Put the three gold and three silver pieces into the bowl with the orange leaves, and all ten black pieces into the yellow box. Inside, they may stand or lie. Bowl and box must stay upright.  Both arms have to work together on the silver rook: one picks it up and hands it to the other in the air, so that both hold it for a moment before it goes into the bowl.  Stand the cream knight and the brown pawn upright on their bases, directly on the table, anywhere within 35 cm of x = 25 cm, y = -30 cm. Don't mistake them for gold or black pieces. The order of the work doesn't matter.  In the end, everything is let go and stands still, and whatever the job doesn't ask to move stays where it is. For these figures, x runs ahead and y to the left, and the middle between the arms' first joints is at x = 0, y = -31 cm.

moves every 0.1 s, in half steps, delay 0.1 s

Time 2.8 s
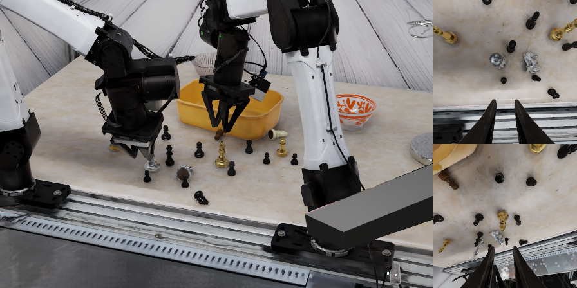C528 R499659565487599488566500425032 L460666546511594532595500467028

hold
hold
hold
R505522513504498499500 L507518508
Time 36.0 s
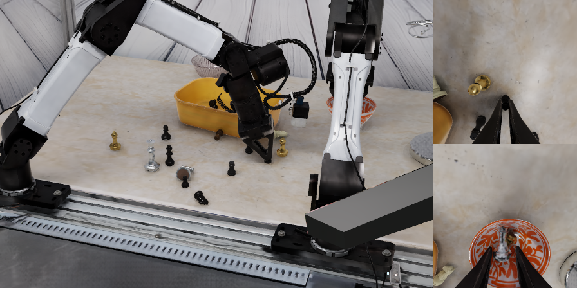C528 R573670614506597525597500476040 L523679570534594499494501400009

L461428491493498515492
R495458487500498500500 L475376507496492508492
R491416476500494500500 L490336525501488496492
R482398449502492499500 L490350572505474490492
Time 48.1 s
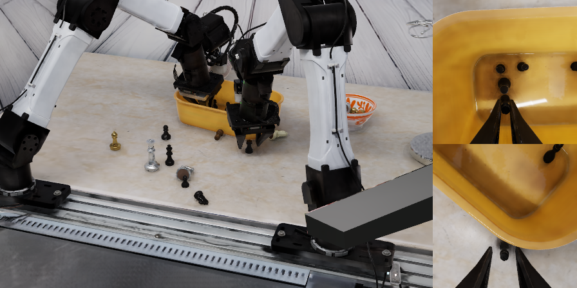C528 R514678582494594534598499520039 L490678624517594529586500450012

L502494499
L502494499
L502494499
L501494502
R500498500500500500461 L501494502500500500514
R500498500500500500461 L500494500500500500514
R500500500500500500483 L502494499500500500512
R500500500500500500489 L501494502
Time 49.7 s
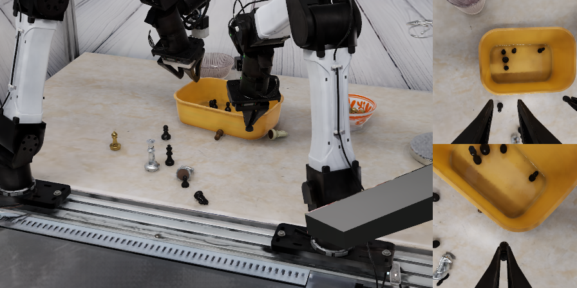C528 R514662585494594534598499519012 L479652610523591534585498448037

R520476574496528499490 L425606416493506509500
R524534589489534498490 L444618437491504512500
R523580600486534497490 L479598478496504506500
R521592605489534498490 L497580499
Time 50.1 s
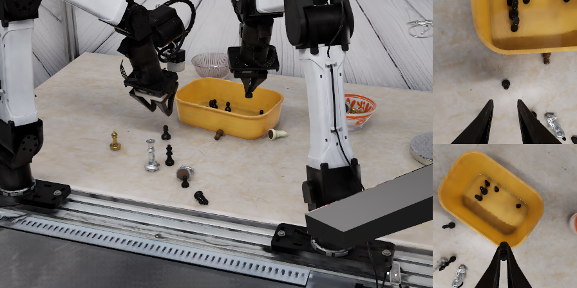C528 R515654601495592539600502508012 L465667595517595527585500447037

R512580593497528499490 L510560511
R504564583503522501490 L510554511503502501500
R502558548502514499490 L510546509
R501556527499508498490 L507542508
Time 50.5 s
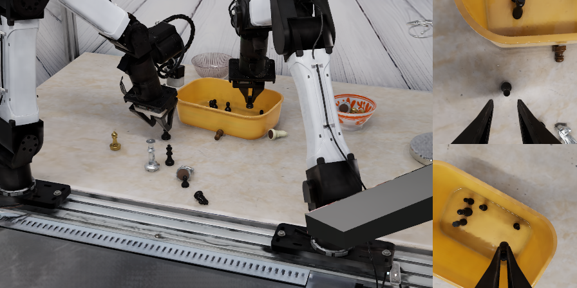C528 R516667616499593536600502497012 L465674595518594528584500446037

R506552504497506497490 L509530514501502502500
R507548495495506498490 L512518517502502499500
R509538495495506498490 L511514513
R509536490494506496490 L510510511
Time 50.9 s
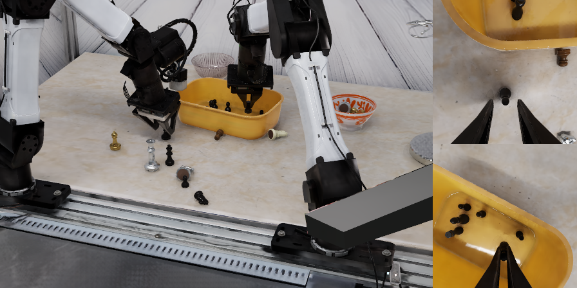C528 R515671618499593537600502497012 L467677597519594528584499446037

R509536488494504496490 L509510507
R507534489494504496490 L507512508
R509534488492504496490 L506512506
R507532489494504496490 L506512506
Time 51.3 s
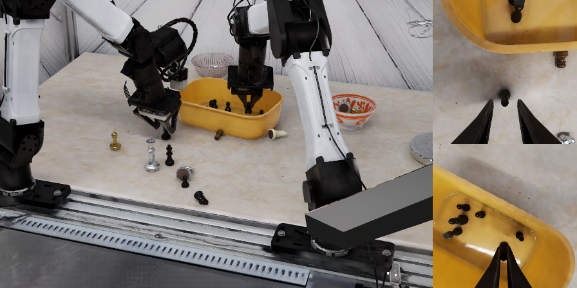C528 R515671618499593537600502497012 L467677597519594529584499446037

R507530489494504496490 L504510505
R505520492495504498490 L503506503
R503508497
R500498500
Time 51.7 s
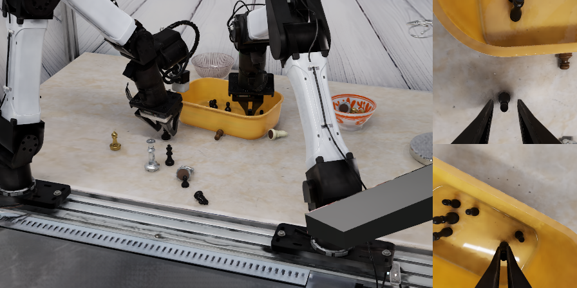C528 R516676617501594534600500495012 L468678598519594528584500445037

R500496500
R500496500
R498496501
R498496501
R498496501
R498496501
R498496501
R498496501
R498496501
R501496502500500500514 L500500500500500500462
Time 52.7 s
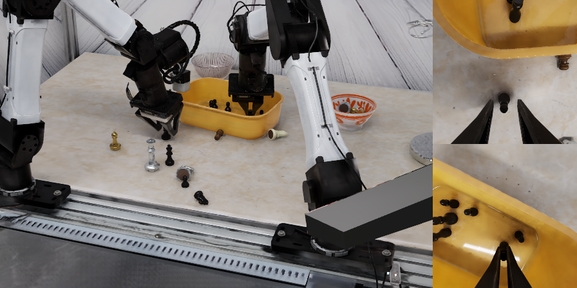C528 R517676617502594534600500494012 L468678598519594528583500445037

R501496502500500500514 L500500500500500500462
R499496503500500500512 L500500500500500500483
R499496503 L500500500500500500490
R501456496502502499500 L500500500500500500490
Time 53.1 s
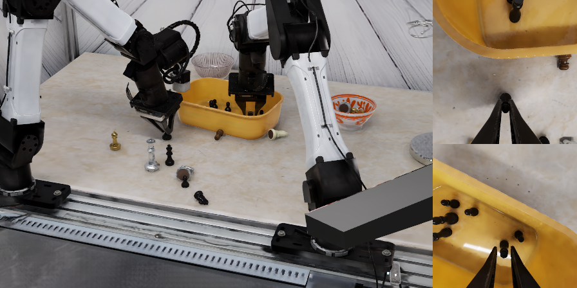C528 R516675617501594534600500494024 L468678598519594528583500445011

R502416487500506500500 L500500500500500500490
R496378484513508502500 L483466489495496508490
R489346483529512504500 L468432477490494514490
R485372429534516505518 L496394499493490511490
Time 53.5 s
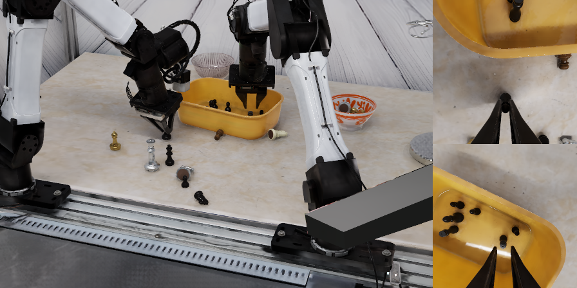C528 R517668616503594535600500491024 L468677597518595527584500445011

R481414382529516504518 L521368522499488504490
R475474341522520503510 L552398545499488504490
R470504341522524501500 L561446550493488511490
R450514348525528499500 L584500563490496514490
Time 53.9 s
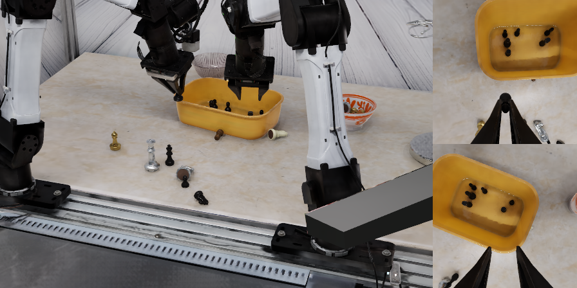C528 R514658590506590542599500485042 L479654608521593531586498449011

R433512356528528501500 L606518577491504512490
R407510378530526500500 L618520585503508501490
R396514389527524499500 L619518589509510490490
R384514408527518503500 L571558549503508497490
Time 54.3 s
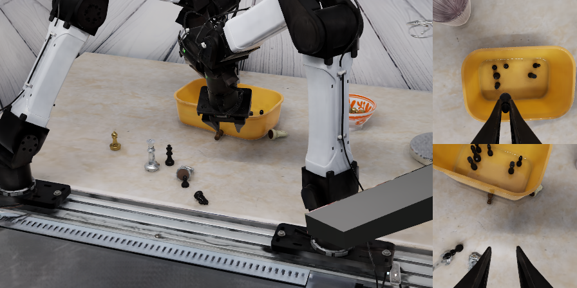C528 R500662568510587548598499481042 L497657623521593531585499448011

R384522414522512503500 L534596518498506505490
R425538438513510500500 L502598493493504509490
R459540464508510497500 L496582489496502506490
R491524488508510497500 L495560487498502505490
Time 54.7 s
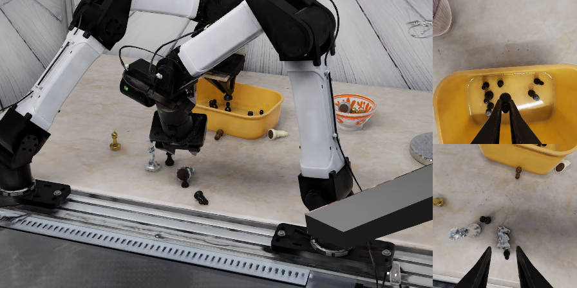C528 R479668552509584554598500482042 L502670627520593530584499446011

R503508503508508499500 L496546489497502503490
R505496507508506499500 L499530492
R505494507506504500500 L499524492
R504494505506502498500 L497524491
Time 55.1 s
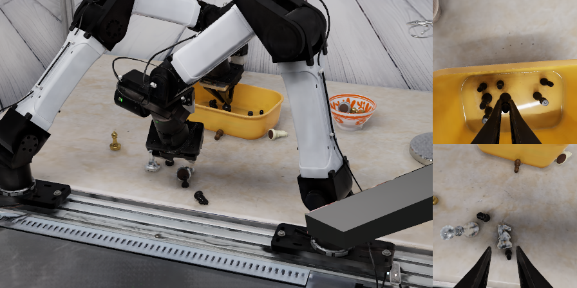C528 R479670552511583554598501479042 L502673627520593530584499446011

R504496505 L496522489
R503496503 L496524489
L496524489
L496520489
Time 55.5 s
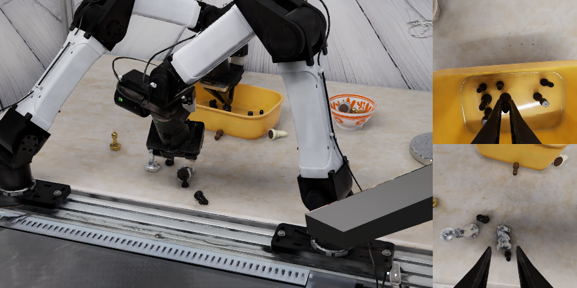C528 R480669553513582556597500478042 L502674627520593530584499446011

L497512492
L501504496
hold
hold
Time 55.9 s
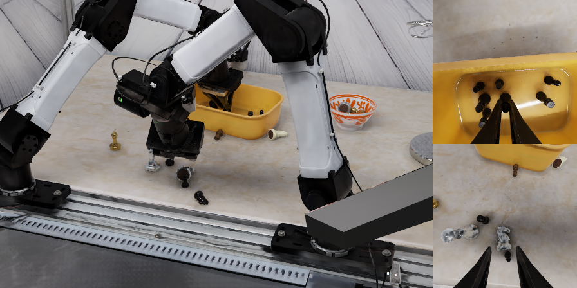C528 R480669553513582556598500478042 L502676625519594528584500446011

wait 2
R501520504498496501500 L500498500500500500514
R501538508496492499500 L500498500502500499514
R505546509495492498500 L500498500502500499512
R506548506494492496500
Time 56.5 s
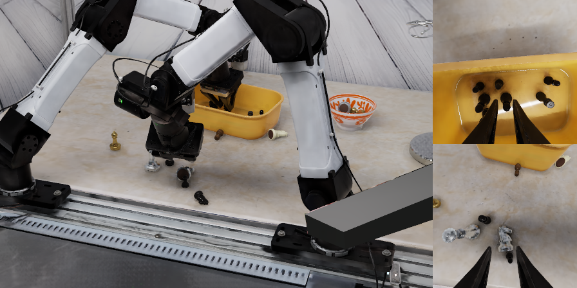C528 R479671553511581557598501479042 L502677625519594528584500445023

R507540508495494498500 L499466485502524499500
R507534508495496498500 L495436470503548497500
R506532506495496498500 L473418444502576499500
R506532506495496498500 L457394428502594495500
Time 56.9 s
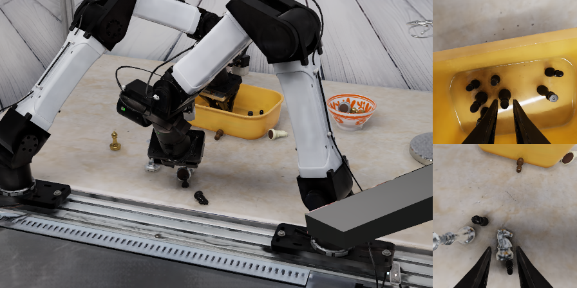C528 R480675555511581558598500480042 L500677622519595524576501435023

R510532503495498498500 L451388424504598492500
R510532503494498496500 L444400427504596492500
R510528503495498498500 L449424440504578494500
R510524503495498498500 L454444444503560497500
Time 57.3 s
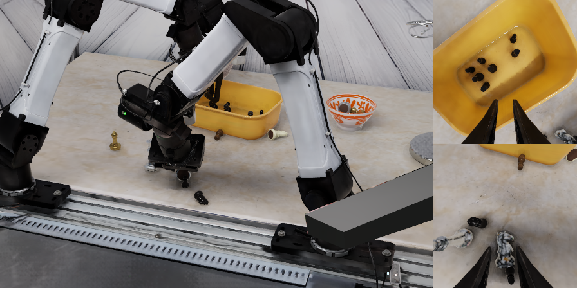C528 R480678556511581558598500480042 L493664611530594514541500409023

R509518501 L473460461501538497500
R507516502 L485470476499522498500
R504514501496500499500 L491474488499510496500
R502510499 L493476492499506496500
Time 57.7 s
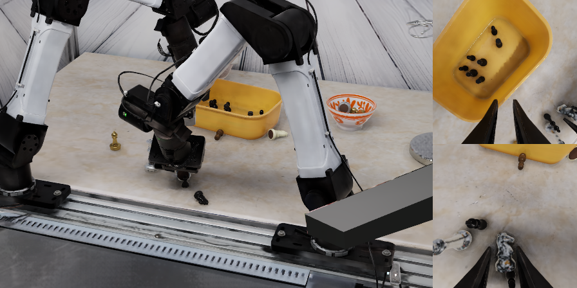C528 R480678556511581558598501480042 L489661606531595508522501402023

R502510499 L494476494
R502510499 L494476496
R503510501 L495476498
R503508501 L496480499
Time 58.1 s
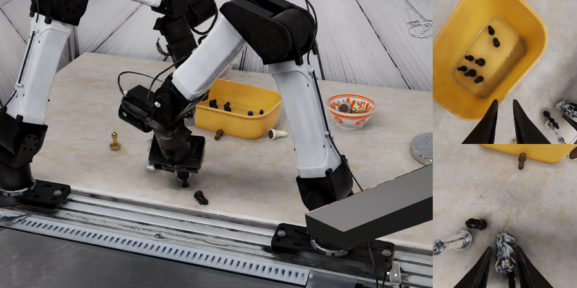C528 R480679556511581558598501480042 L489660605532595507520500402023

R502508499 L498490501
R502506499 L500498500
R500504500
hold
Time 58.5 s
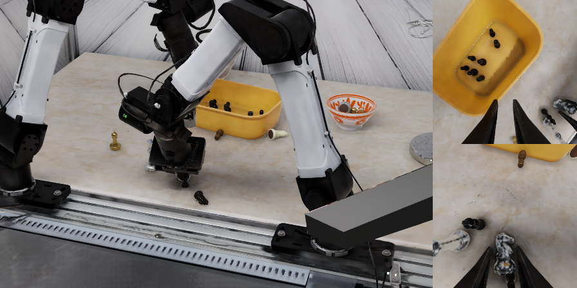C528 R480679556511581557598500480042 L488657605533594507520500402023

hold
hold
hold
hold
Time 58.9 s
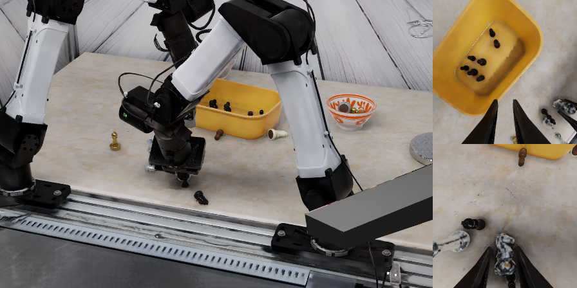C528 R480680556511582556598501480042 L488657605533594507520500402023

hold
R501500502502498499460
R501500502502498499460
R501500502502500499473
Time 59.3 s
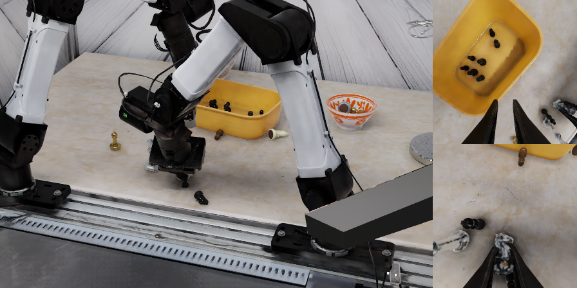C528 R480680556511582556598500480029 L488657605533594507520500402023

R500500500501500502473
R500500500501500502473
hold
R513480508497492499490
R529458517495484498490
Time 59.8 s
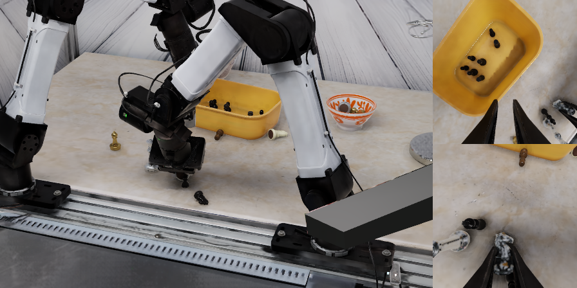C528 R480680556511582556598500481029 L488657605533594507520500402023

R572444542494484500490
R607434561495486504490
R633438575494490502490
R636444577492488501490
